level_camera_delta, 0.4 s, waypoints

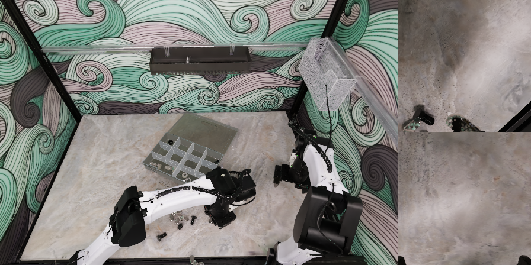R 313 763 384, -1 100 -1, 96 0 -29, 93. L 50 795 283, -2 100 -1, 53 1 -85, 17. Camera 881, -1 76 65, 100 2 0

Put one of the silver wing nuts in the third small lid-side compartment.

R500500500500500500500 L470482648527472473483
